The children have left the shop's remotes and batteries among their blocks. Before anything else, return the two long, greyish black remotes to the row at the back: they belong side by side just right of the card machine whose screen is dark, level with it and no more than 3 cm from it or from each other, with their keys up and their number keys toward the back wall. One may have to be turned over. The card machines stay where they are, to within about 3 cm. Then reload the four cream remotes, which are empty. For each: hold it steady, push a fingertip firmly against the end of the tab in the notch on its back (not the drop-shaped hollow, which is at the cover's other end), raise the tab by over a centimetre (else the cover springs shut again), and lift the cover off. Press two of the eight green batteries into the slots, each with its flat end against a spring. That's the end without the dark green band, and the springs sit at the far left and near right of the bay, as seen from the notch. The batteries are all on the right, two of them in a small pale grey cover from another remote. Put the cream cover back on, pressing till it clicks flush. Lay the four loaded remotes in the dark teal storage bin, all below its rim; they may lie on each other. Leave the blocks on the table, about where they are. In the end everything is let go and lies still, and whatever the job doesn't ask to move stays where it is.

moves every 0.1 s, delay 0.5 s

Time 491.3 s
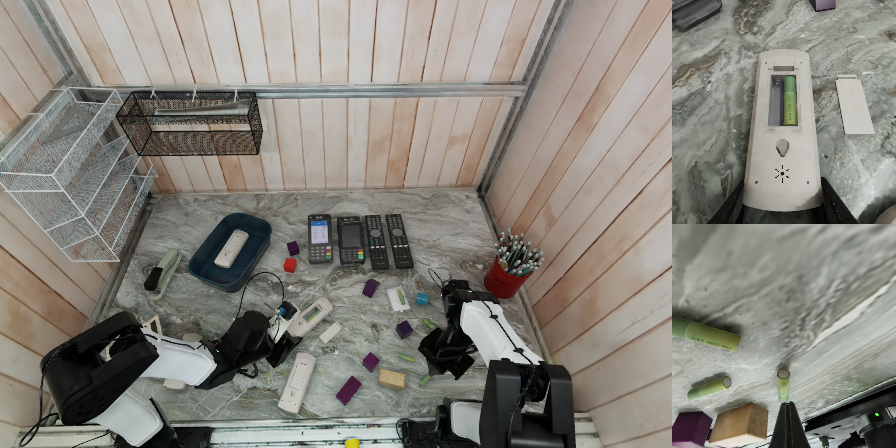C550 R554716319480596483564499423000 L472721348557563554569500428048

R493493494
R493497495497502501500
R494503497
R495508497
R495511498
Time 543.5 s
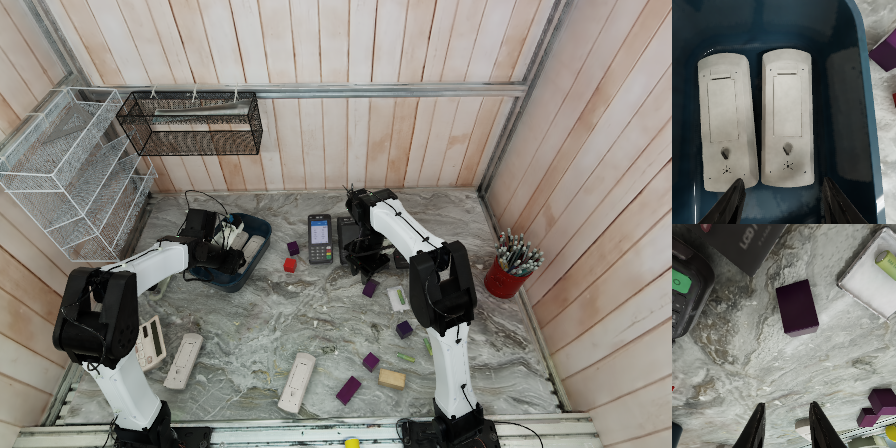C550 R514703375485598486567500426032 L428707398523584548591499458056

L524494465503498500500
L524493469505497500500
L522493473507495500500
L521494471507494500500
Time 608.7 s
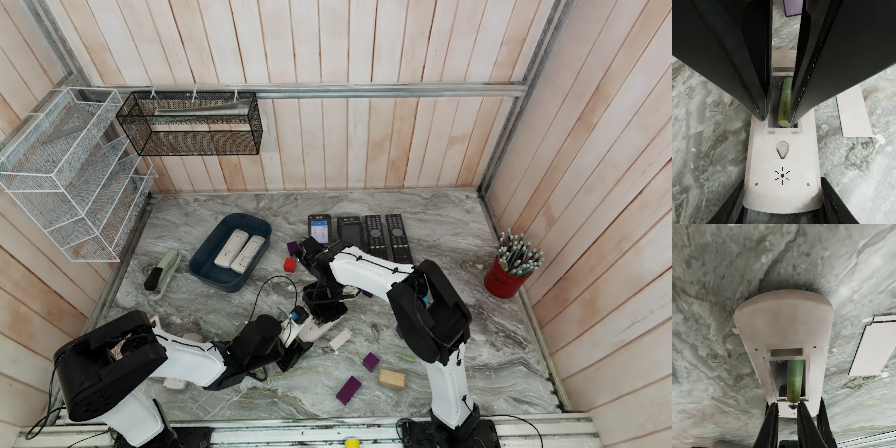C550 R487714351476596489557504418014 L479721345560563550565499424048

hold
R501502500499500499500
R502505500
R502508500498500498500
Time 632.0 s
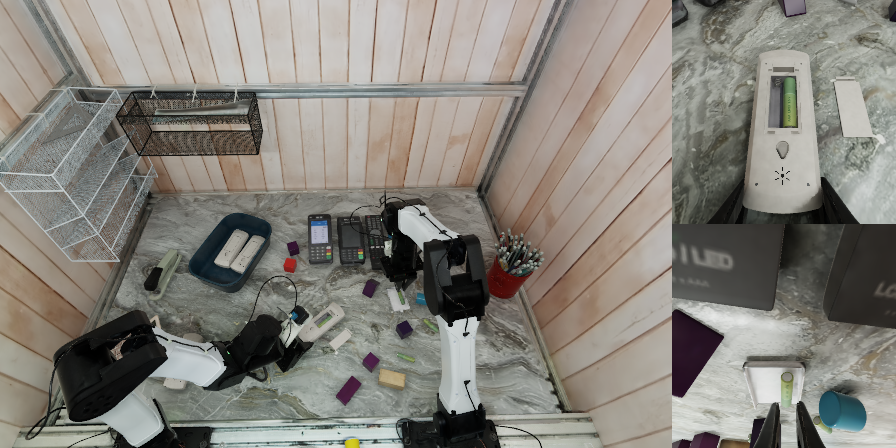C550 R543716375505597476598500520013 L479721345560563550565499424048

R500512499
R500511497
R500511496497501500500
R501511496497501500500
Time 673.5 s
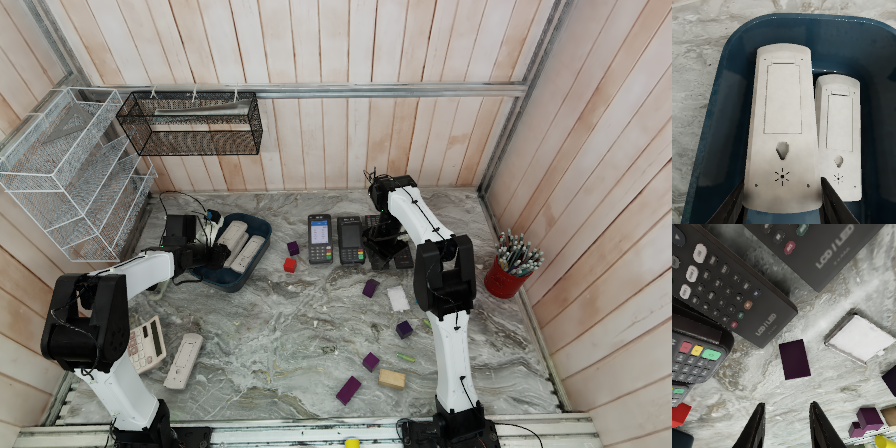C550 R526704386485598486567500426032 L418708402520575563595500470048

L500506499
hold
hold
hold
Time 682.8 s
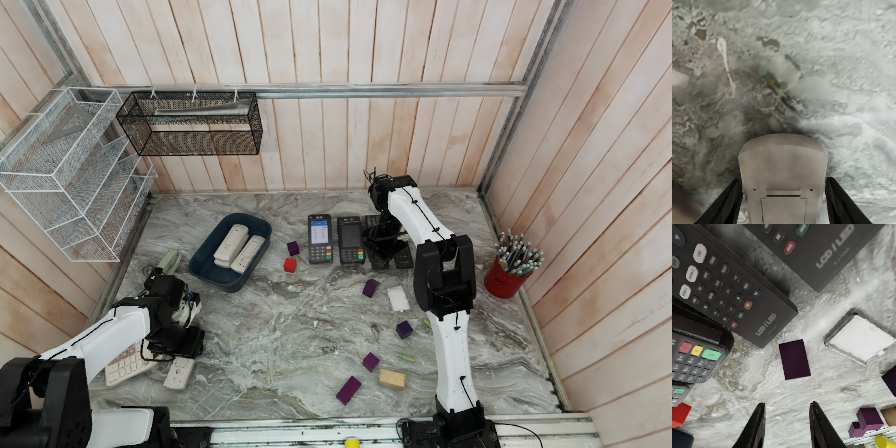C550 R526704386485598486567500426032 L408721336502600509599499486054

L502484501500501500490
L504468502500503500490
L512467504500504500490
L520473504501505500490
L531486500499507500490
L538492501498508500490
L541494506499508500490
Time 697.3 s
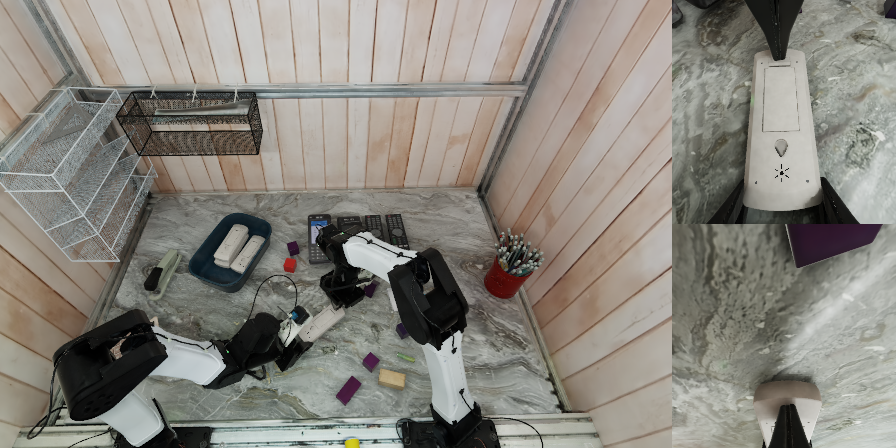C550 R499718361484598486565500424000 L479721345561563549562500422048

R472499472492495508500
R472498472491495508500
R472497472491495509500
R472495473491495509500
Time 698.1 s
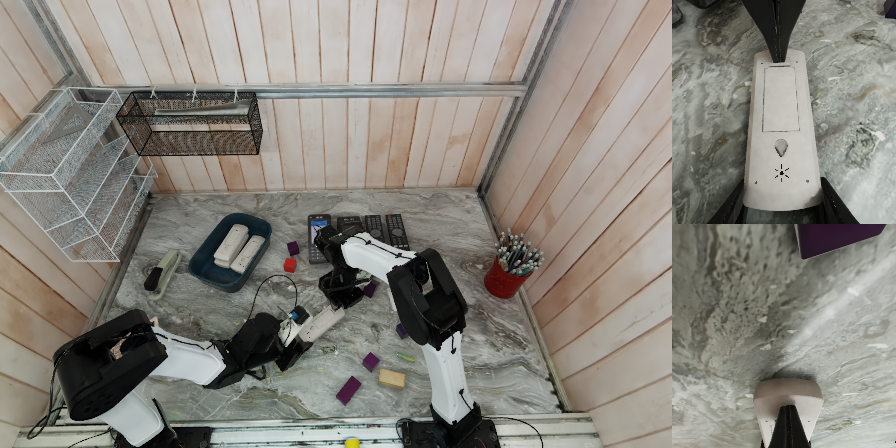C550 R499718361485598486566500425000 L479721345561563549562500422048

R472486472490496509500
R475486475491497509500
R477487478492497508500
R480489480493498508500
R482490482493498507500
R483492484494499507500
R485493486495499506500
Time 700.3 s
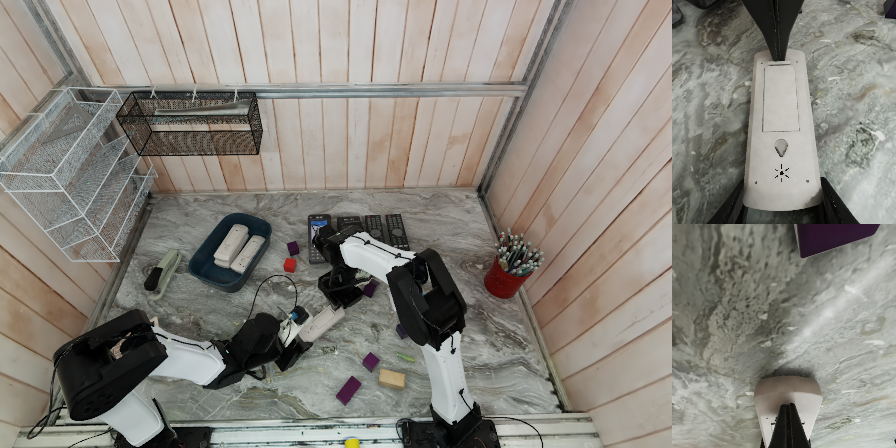C550 R499717361486598487566499425000 L479721345561563549562500422049

R489495490496499505500
R489495490496498505500
R489495490496498505500
R489495490496498505500
R489493490496499505500
R490491491496499505500
R490489491497499505500
R491486493497499505500
R492484494497499504500
R493483495498499504500
R498481499499500503500
R502481503500501502500
R502482503
R502484502
R502487503
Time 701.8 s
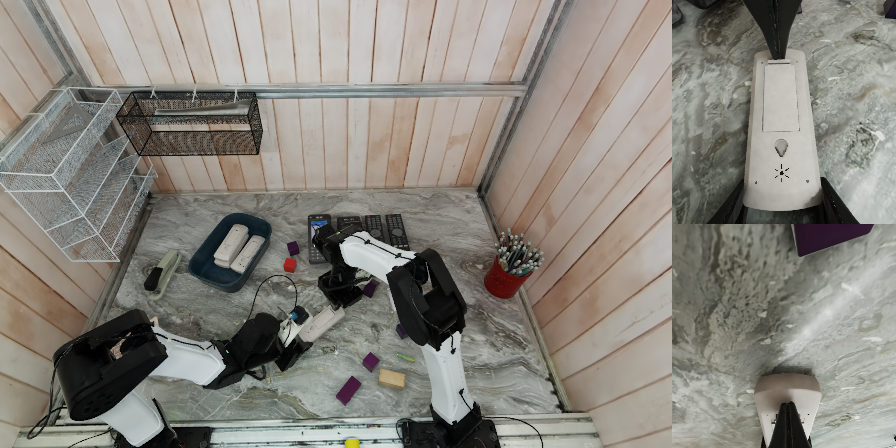C550 R499716361486598486565499424000 L479721345561563549562500422049

R502488503
R502488503
R502488503
R502489503
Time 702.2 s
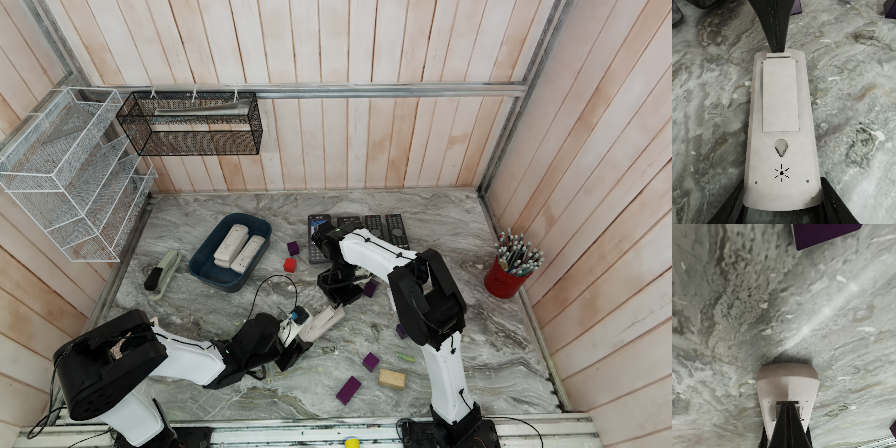C550 R498714361486598485565498424000 L479721345561563549562500422049

R502492503
R504497504
R505501505
R507503507503500497500
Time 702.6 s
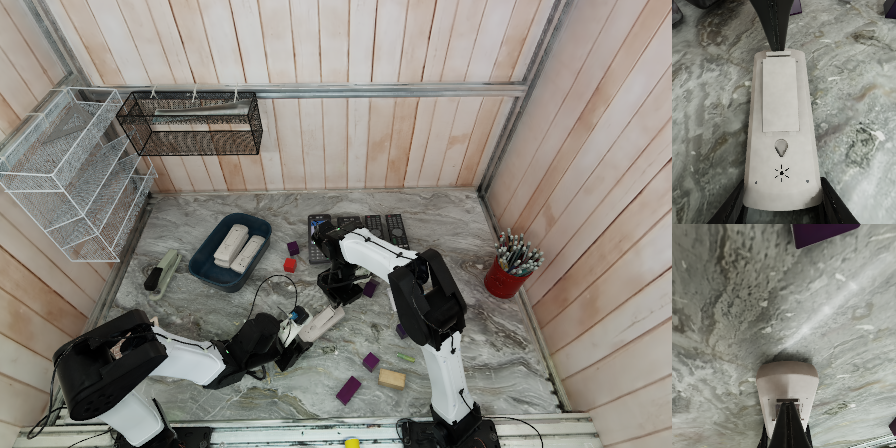C550 R498714361485598485565498424000 L479721345561563549562500422049

R508504508504500496500
R507503507503500496500
R506503507503500497500
R505503506502500497500
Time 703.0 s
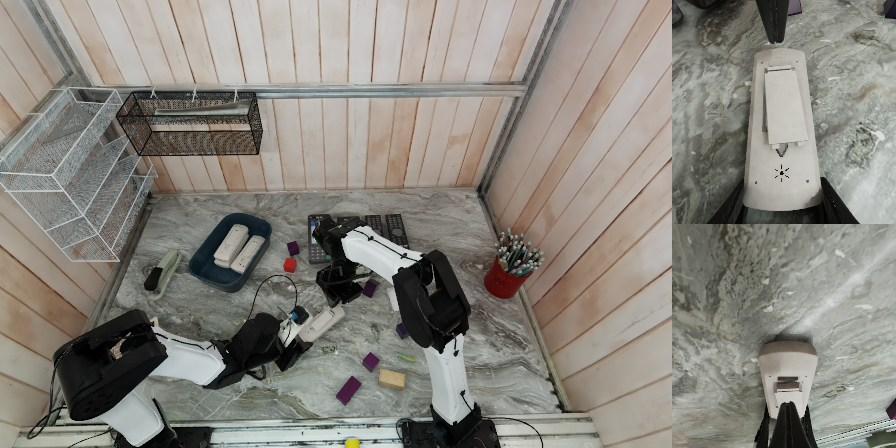C550 R497710359481597483565500424000 L479721345561563549562500422049

R503502504
R501502503
R500502502
R500502501
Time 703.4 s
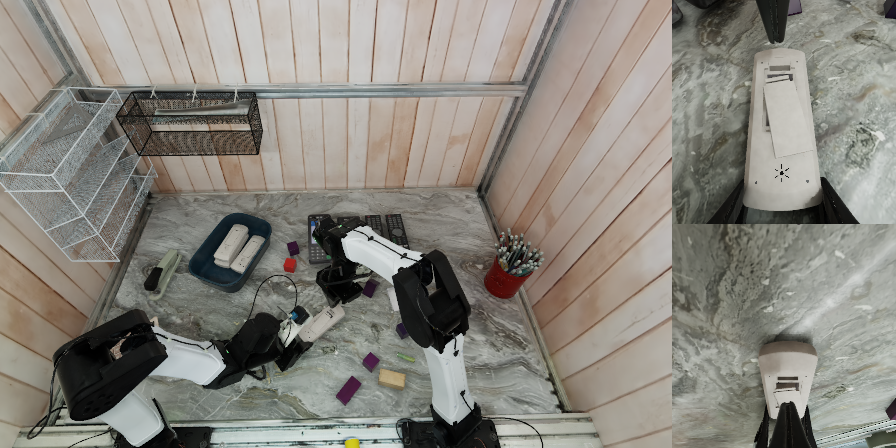C550 R497710360481597484565500424000 L479721345561563549562500422049

R500502500
R500502500
R500502500
R500503500
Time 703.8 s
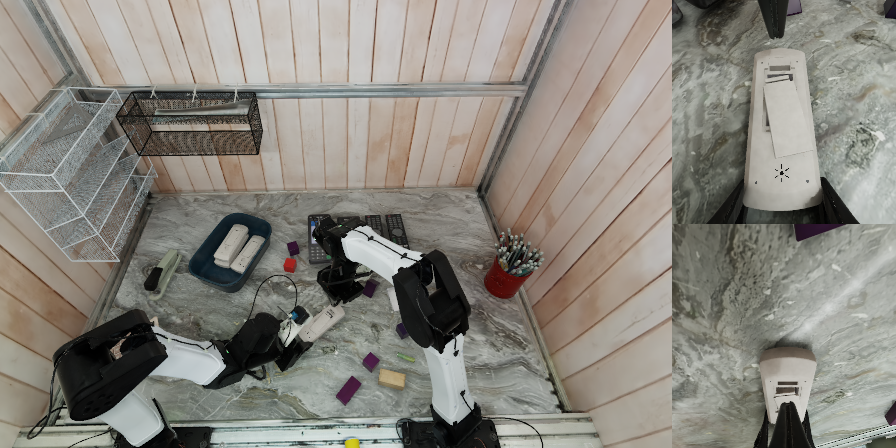C550 R498710360483598485566500424000 L479721345561563549562500422049

R500503499
R500503499
hold
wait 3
R491499493502495502535
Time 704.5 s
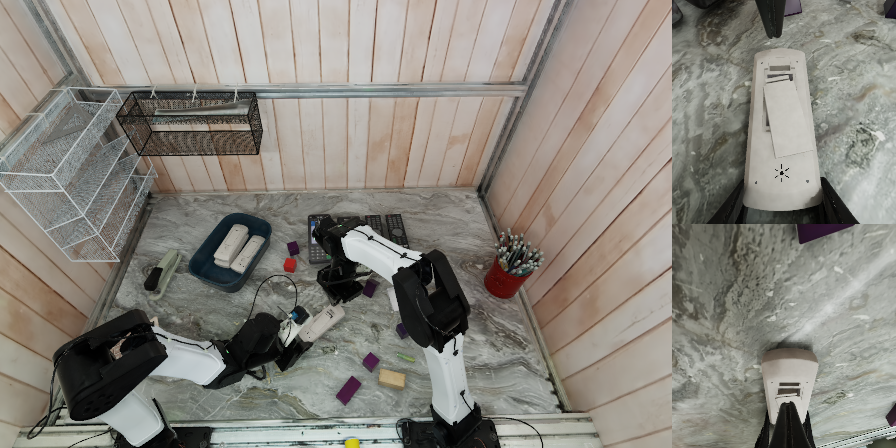C550 R498711361484598485566500425000 L479721345561563549562500422049

R484499487503490503535
R483499485504489503520
R482497483504488503500
R484495486505489503500
R487492489505491503500
R489491491505492503500
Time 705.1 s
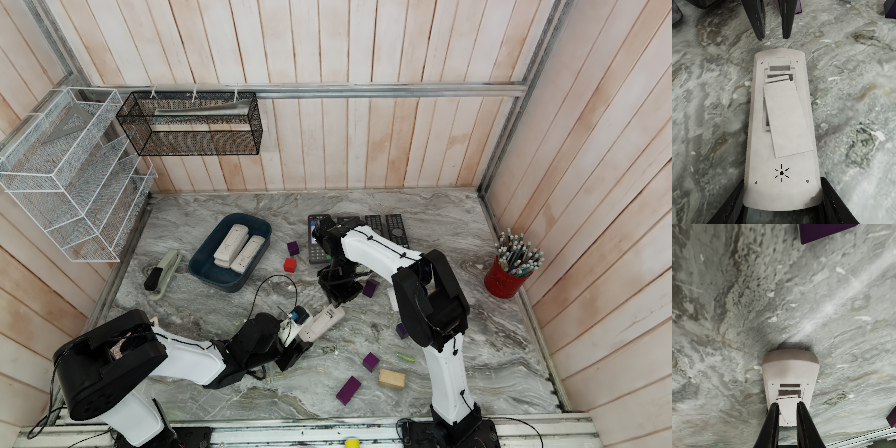C550 R497711361483598486566500425024 L479721345561563549562500422049

R492490493504494503500
R494491494504495502500
R497494495502497501500
R499497494
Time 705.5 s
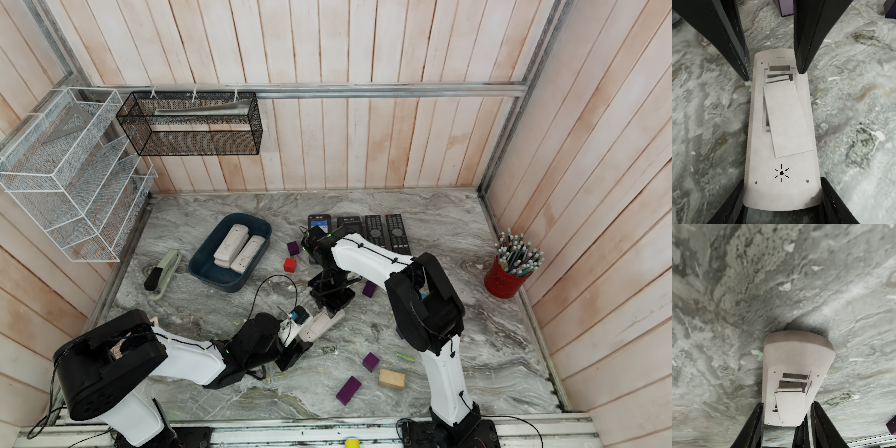C550 R492713356484598485574502433034 L479721345561563549562500422049

R500499495500499499500
R500499495
R500498496
R500498496
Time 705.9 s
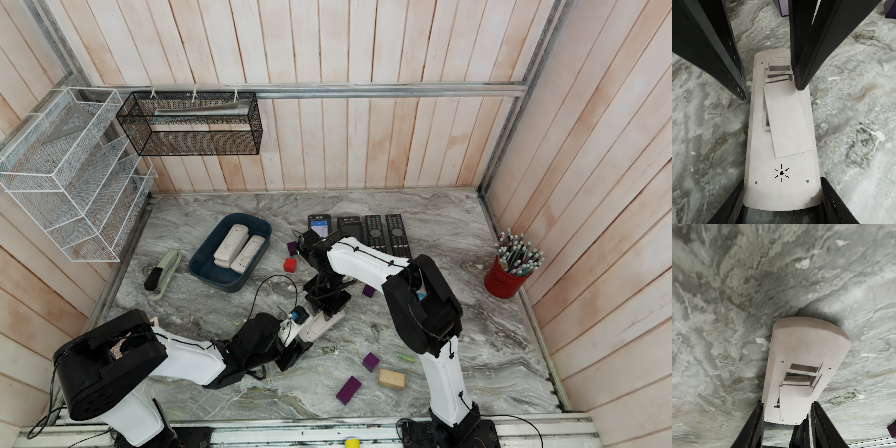C550 R490714355484598486578504437034 L479721345561563549562500422049

R500498496
R500497496
R500497496
R500498496
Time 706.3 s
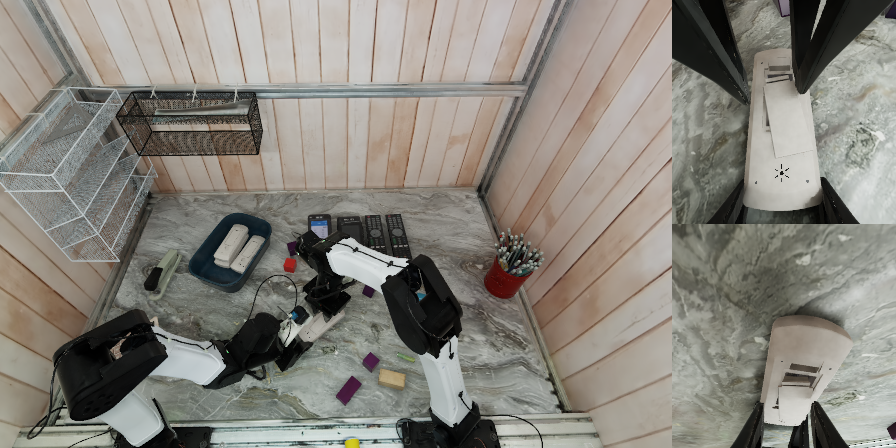C550 R490714354484598486578504438034 L479721345561563549562500422049

R501498497
R501498498
R502498499
R501498499
R501498499
R500498499
R500497500
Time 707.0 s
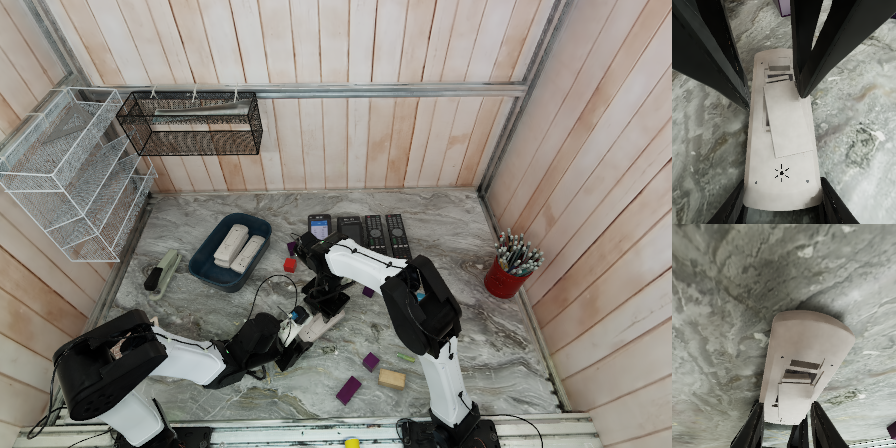C550 R489714354484598486579504438034 L479721345561563549562500422049

R499497500
R499497501
hold
hold
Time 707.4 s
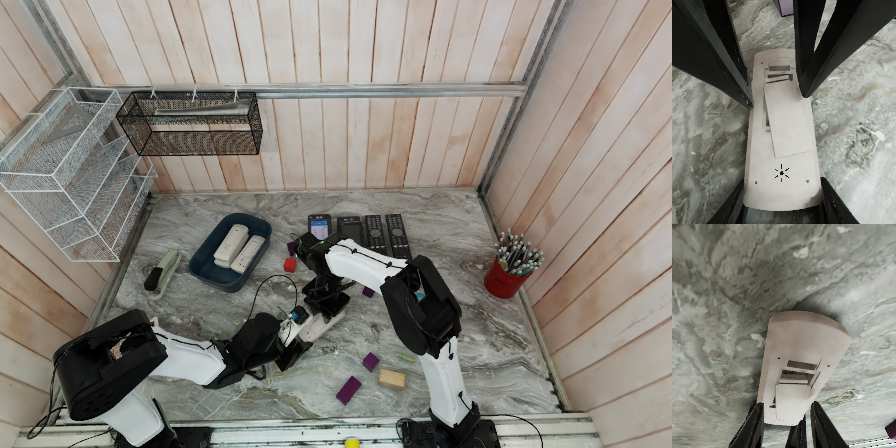C550 R490714353485598485579503438034 L479721345561563549562500422049

hold
R500503500
R500506499499500499500
R500509498498500499500
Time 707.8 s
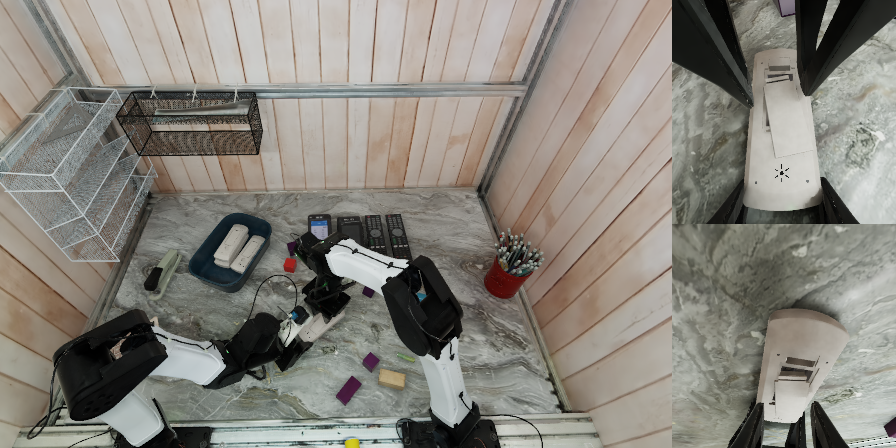C550 R490714353485598486579503438034 L479721345561563549562500422049

R500511498498499498500
R501514497497499497500
R501515497496500497500
R501515498497500497500
R501515498497500497500
R501514498497500498500
R501513498497500498500
R501513499497500498500
R501511499497500498500
R500507500
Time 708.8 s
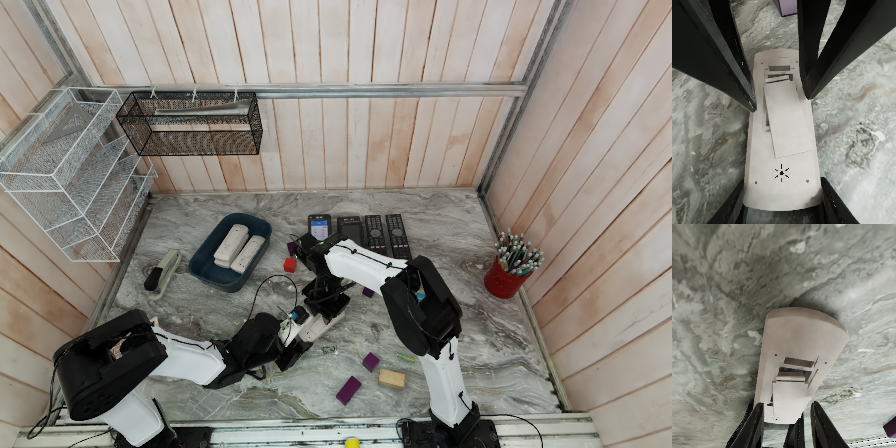C550 R490714353485598485579502439034 L479721345561563549562500422049

R500505500
R500505500
R500505500
R500505500
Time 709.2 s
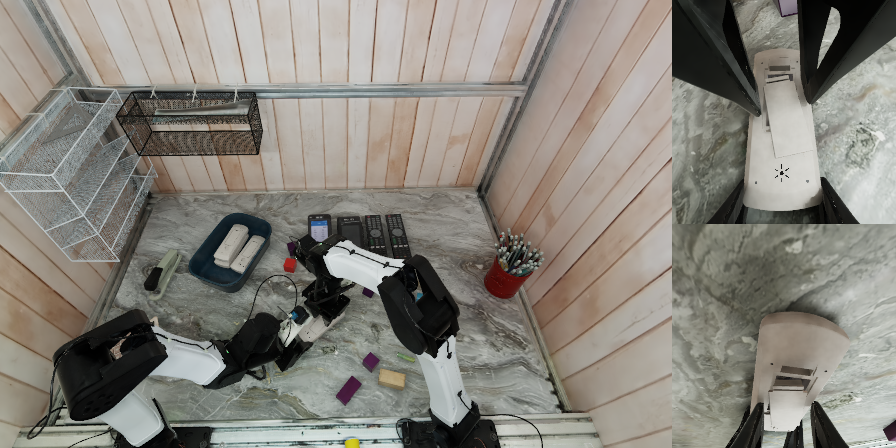C550 R490716352487598483579500439034 L479721345561563549562500422049

R500505500
R500505500
R500505500
R500505500
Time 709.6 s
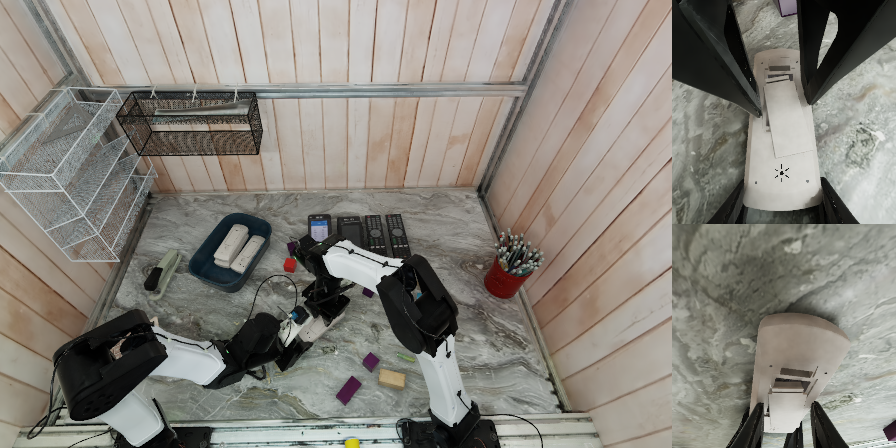C550 R490716352487598483579500439034 L479721345561563549562500422049

R500505500
R500505500
R500505500500500500495
R500505500500500500495
R501505500500500500492
R501505500500500500492
R501505500500500499492
R501505500500500499492
R501505500500500499495
R501505500500500499495
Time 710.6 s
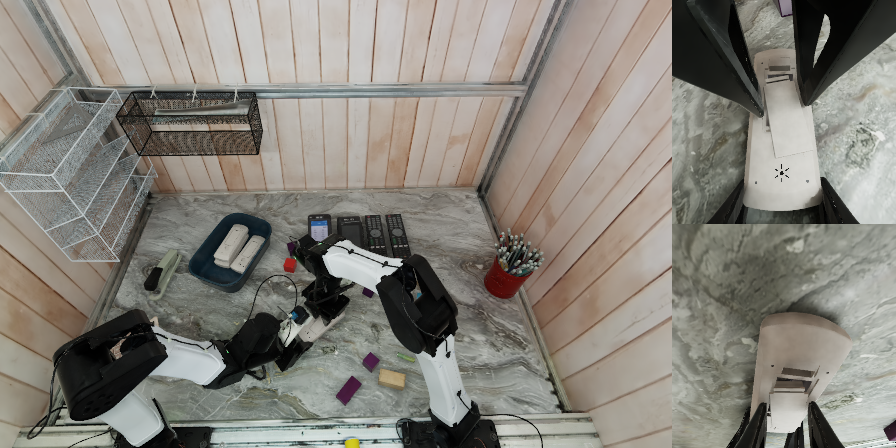C550 R490716352487598483579500439029 L479721345561563549562500422049

R502484500500500499506
R502463500
R502463499
R503466499
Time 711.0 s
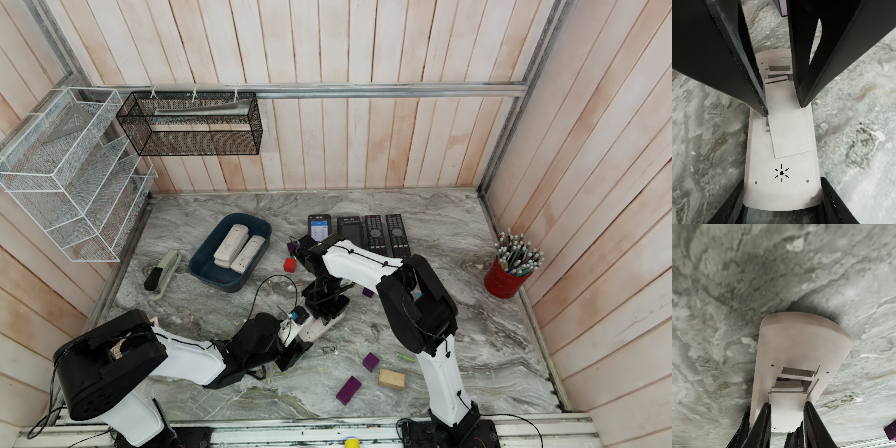C550 R490716352487598483579500439024 L479721345561563549562500422049

R517477489501505500500
R529479482501510501500
R537479479503514502500
R535476484506516504500
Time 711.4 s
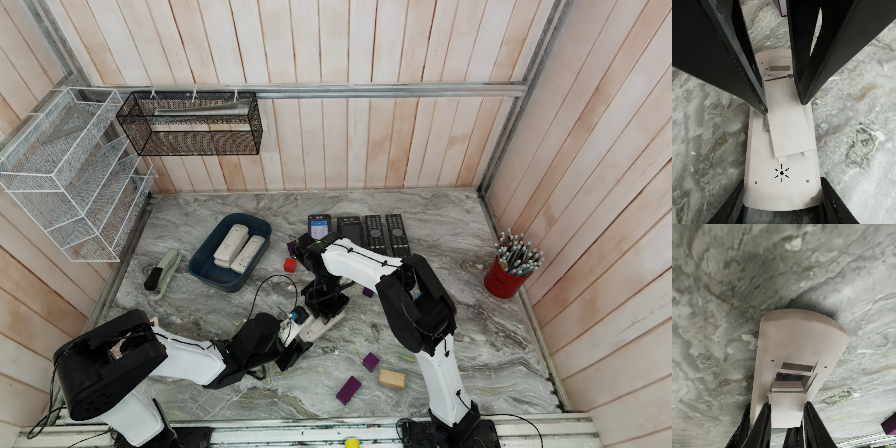C550 R490714353488598482579499439024 L479721345561563549562500422049

R521482494507513505500
R510490499507510505500
R501501504506506504500
R499506505505504504500
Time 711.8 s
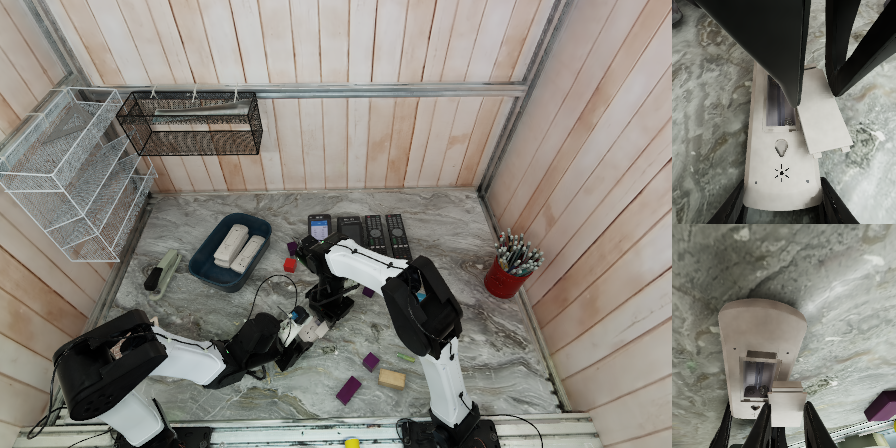C550 R495713347490597478577493436024 L479721345561563549562500422049

R497504507506503504500
R496503507505502504500
R497503506505502503500
R497502506504502503500
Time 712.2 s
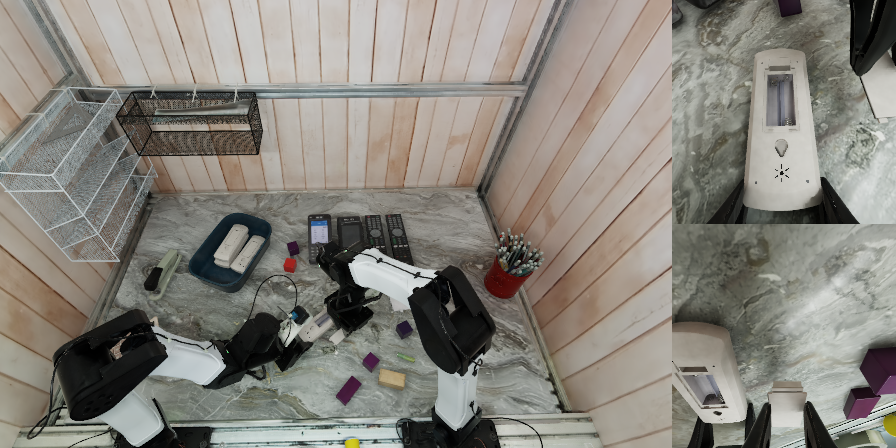C550 R504713343488597481568494427024 L479721345561563549562500422049

R498501505503502502500
R498500505503501502500
R499500504503501502500
R500501503503501502500
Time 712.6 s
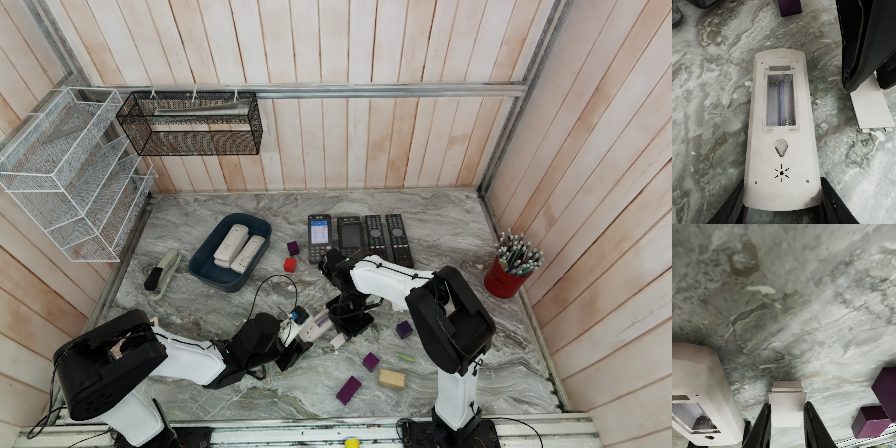C550 R504717343486598483567497426024 L479721345561563549562500422049

R500498504502501502500
R499496504
R499496503
R498496503
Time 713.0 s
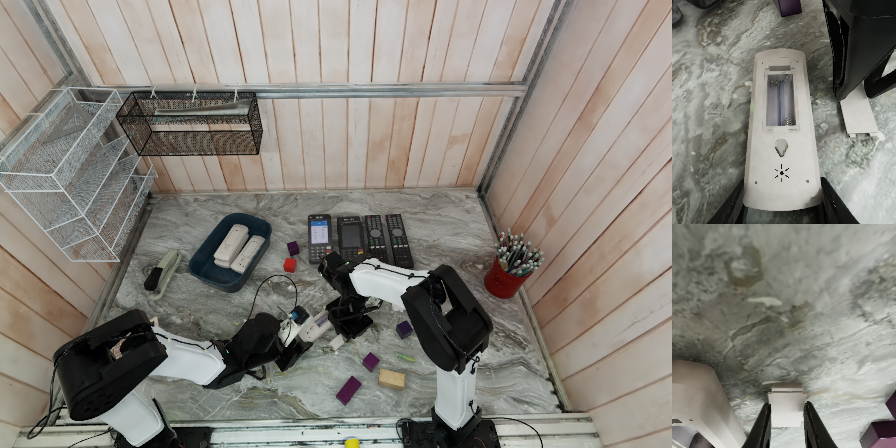C550 R503721343485598484566498425024 L479721345561563549562500422049

R498496503
R499496503
R499496503
R499496502
R499496502
R499496502
R499497502
R499497502
R499497501
R500497501
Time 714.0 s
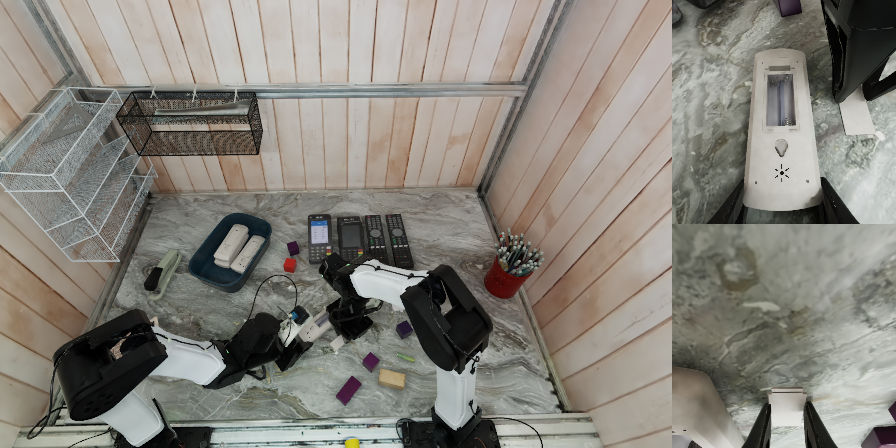C550 R503721343485598484566498425024 L479721345561563549562500422049

R500497500
R501497500
R501497499
R501497499
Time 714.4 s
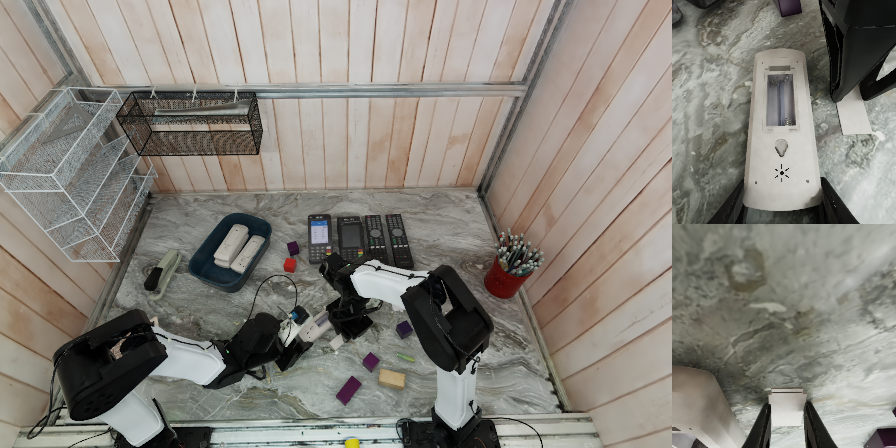C550 R503722344484598485566500425024 L479721345561563549562500422049

R501498499
R501499498
R501499498
R501499499
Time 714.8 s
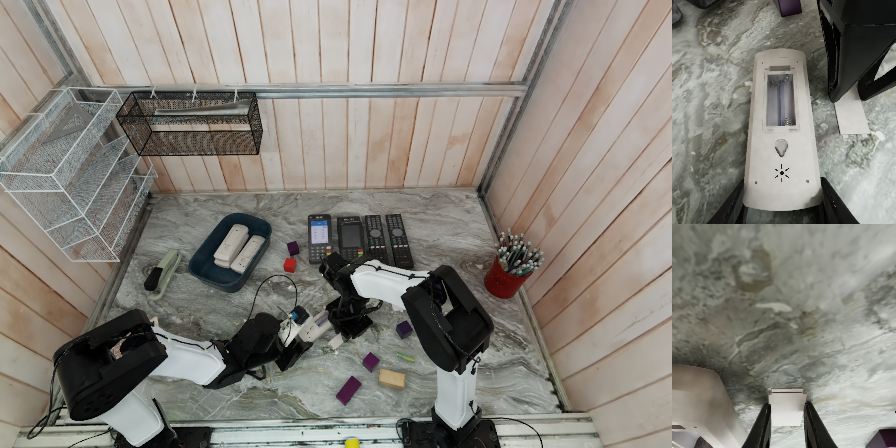C550 R503721344483598486566501425024 L479721345561563549562500422049

hold
hold
hold
hold
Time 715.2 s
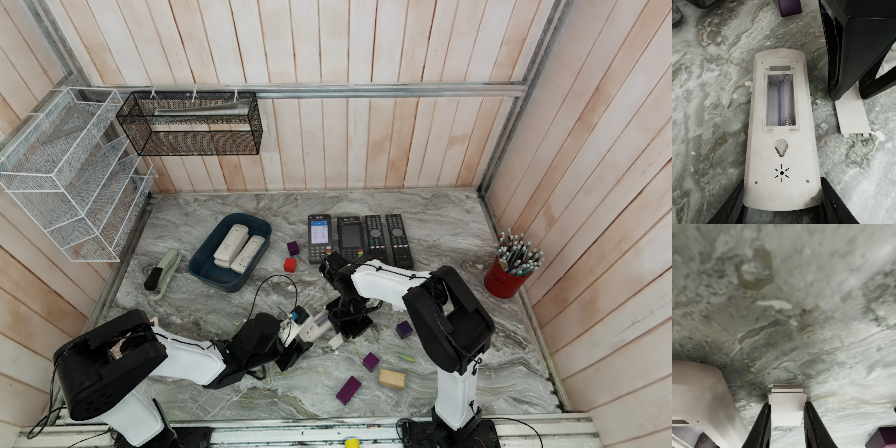C550 R503721344483598486566501425024 L479721345561563549562500422049

hold
R499500501501500500514
R499500501501500500506
hold
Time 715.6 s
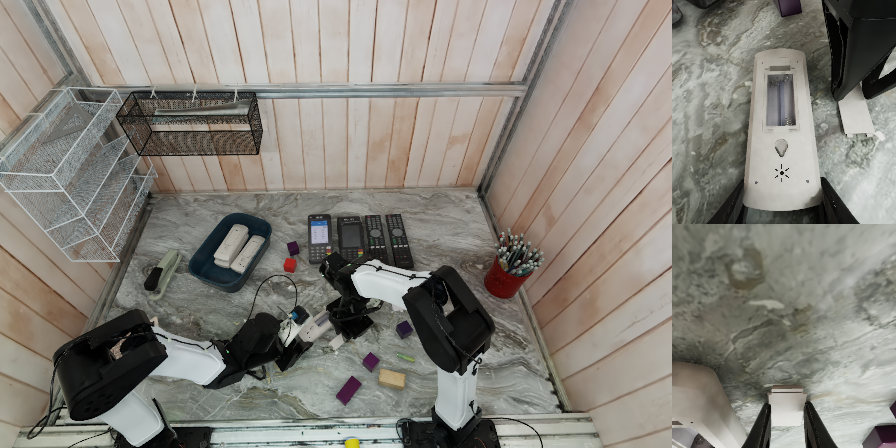C550 R503721343484598485566500425024 L479721345561563549562500422049

hold
hold
hold
hold
R501479501501498500500
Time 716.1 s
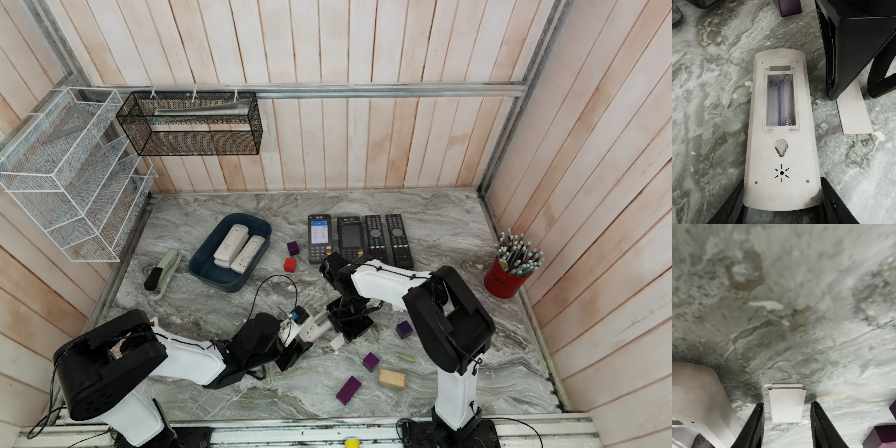C550 R503721344484598485566500425032 L479721345561563549562500422049

R503457500502495500500
R510445497504488499500
R518445491504481497500
R534464481502476494500
R544480477501474492500
R536494480499480493500
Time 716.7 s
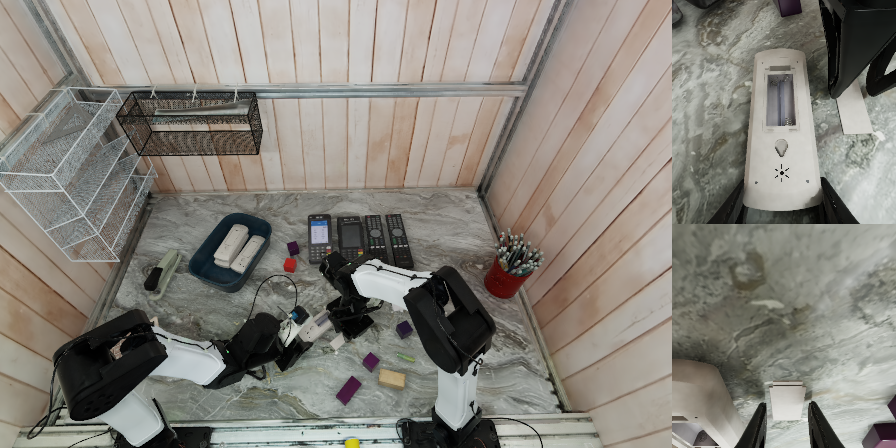C550 R503718344484598486566501425030 L479721345561563549562500422048

R538501480499480493500
R539506480500479494500
R540507480501479494500
R528504487503462497500
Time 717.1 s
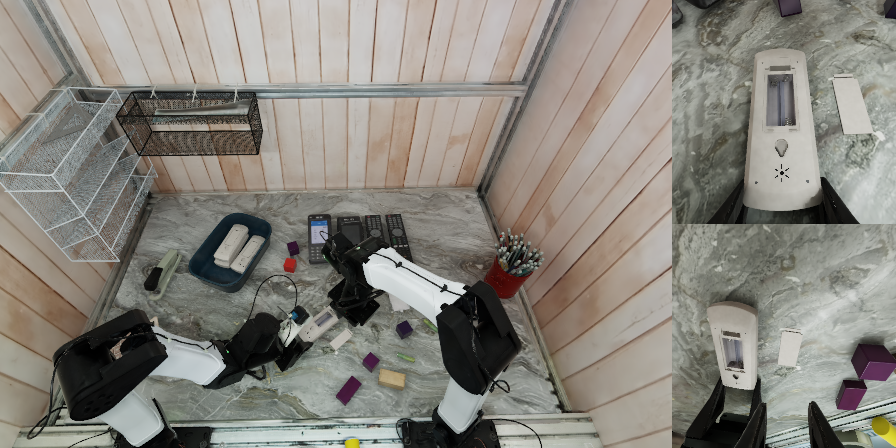C550 R506701344483598493576508436030 L479721345561563549562500422048

R513503493504444500500
R505505496503430502500
R503506495503423502500
R503506495503420502500
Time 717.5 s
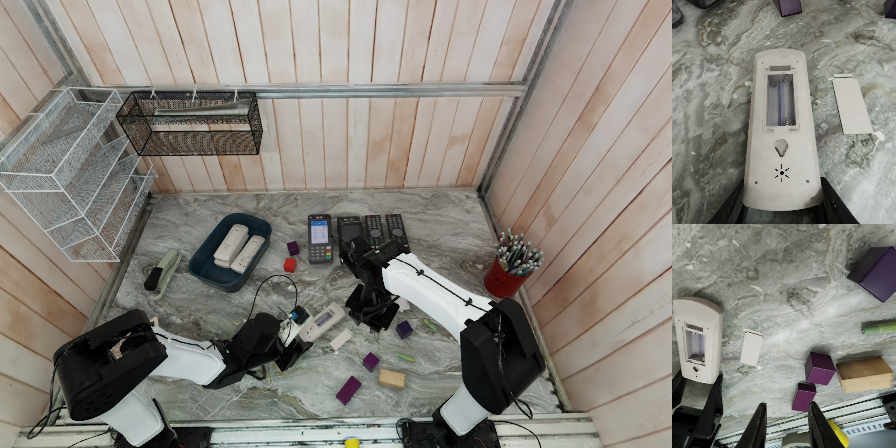C550 R518699339489599493586506449030 L479721345561563549562500422048

R502506495504419503500
R516506490502434501500
R530506485501449499500
R534505483501465498500
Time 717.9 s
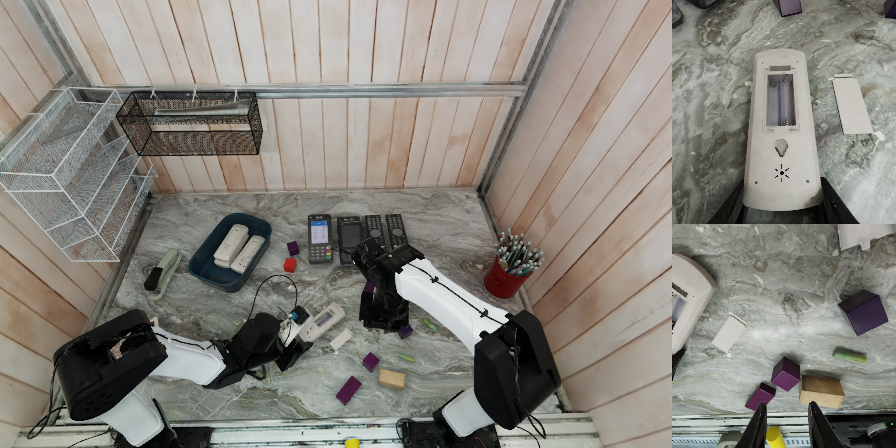C550 R523698339492600495600508495030 L479721345561563549562500422048

R537507482501470497500
R537512482501470496500
R527512485499477496500
R521520488499478496500
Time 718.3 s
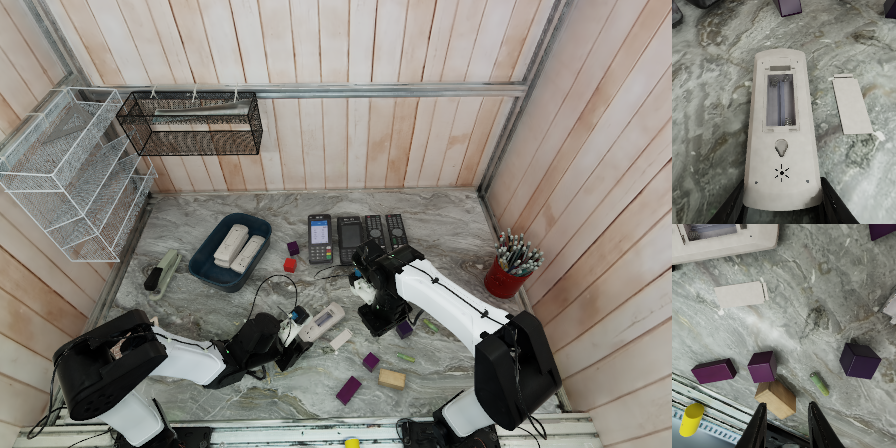C550 R525699338493600495580509559030 L479721345561563549562500422048

R514526492500479497500
R512528491499481498500
R507525497500485499500
R502522502501488500500
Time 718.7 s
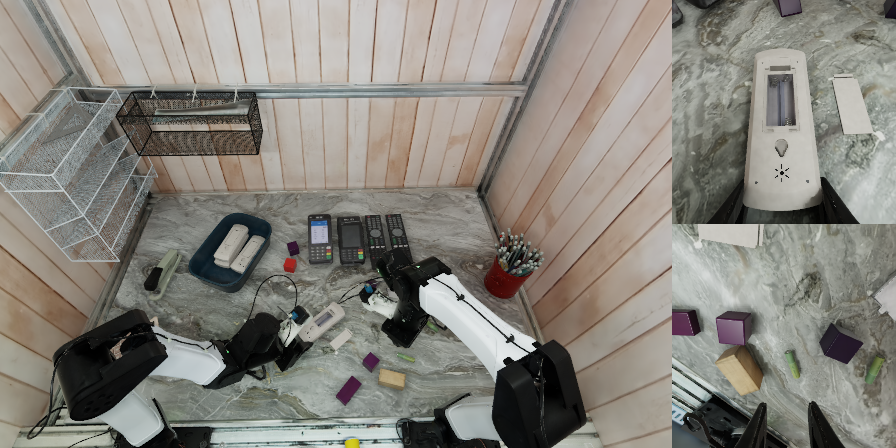C550 R537700334498600497562504578030 L479721345561563549562500422048

R500522501501491500500
R500520500500493500500
R500518499499494501500
R500516499499495501500
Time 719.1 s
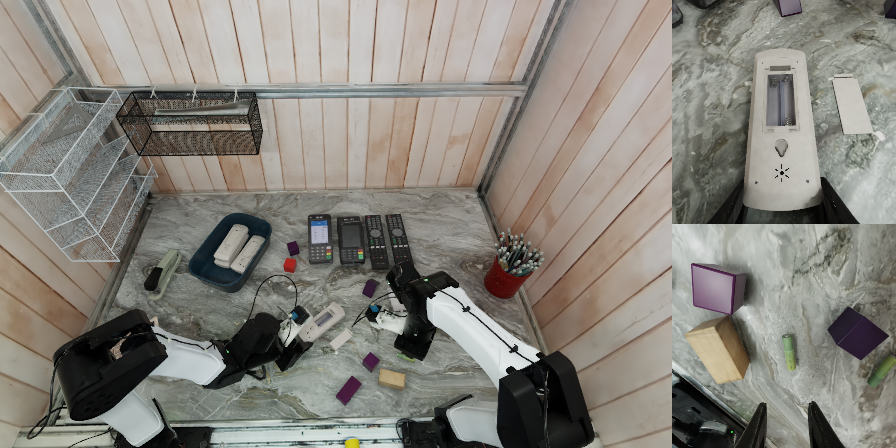C550 R543706331502600497548502588030 L479721345561563549562500422048

R500516498498495501500
R500516497497495500500
R500516497497495500500
R500514496497496500500
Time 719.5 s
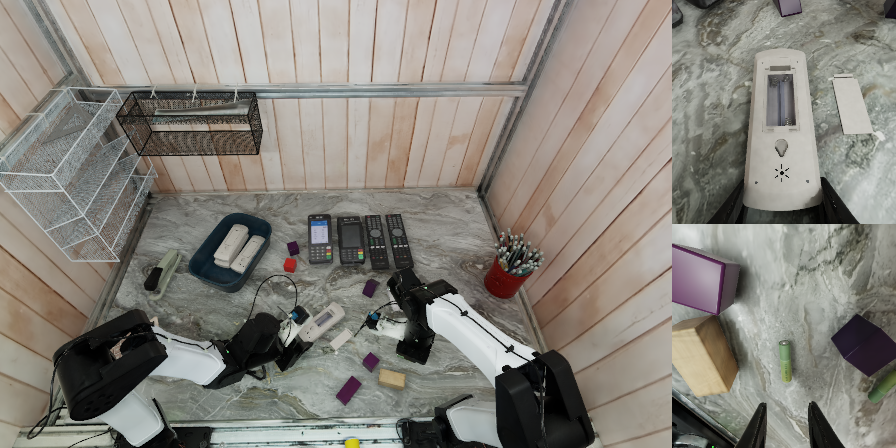C550 R544711331503600500542499591030 L479721345561563549562500422048

R500511496497497500500
R499509496497498500500
R499508495497498500500
R500508494496498500500
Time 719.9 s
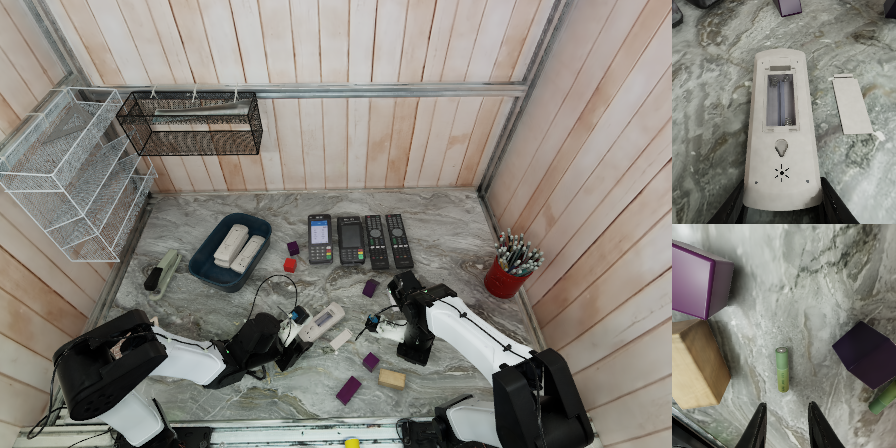C550 R544714332503600501539498592030 L479721345561563549562500422048

R500508494496498500500
R500506495496498500500
R499503497
R499501498
